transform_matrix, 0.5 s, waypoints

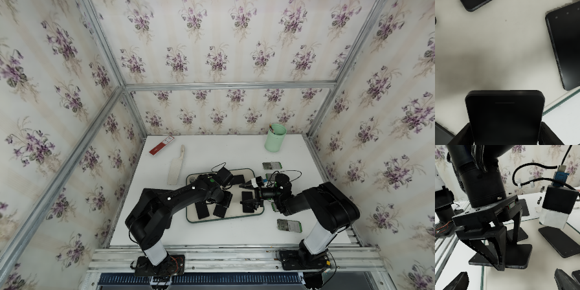R 250 -60 131, 6 99 -9, 99 -7 -9, 78. L 244 30 78, 15 -26 -95, -42 -89 18, 57. Camera -123 60 899, 67 -2 -75, -4 -100 -1
right matrix: 0.098 0.993 0.059 0.250 0.084 -0.067 0.994 -0.060 0.992 -0.092 -0.090 0.131; gripper: 0.078
left matrix: 0.898 -0.416 0.146 0.244 -0.371 -0.891 -0.262 0.030 0.239 0.181 -0.954 0.078; gripper: 0.057

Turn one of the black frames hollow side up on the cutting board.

right matrix: 0.009 1.000 0.009 0.245 0.006 -0.009 1.000 -0.052 1.000 -0.009 -0.006 0.153
left matrix: 0.680 -0.679 0.277 0.252 -0.426 -0.673 -0.604 0.016 0.597 0.292 -0.747 0.120; gripper: 0.052
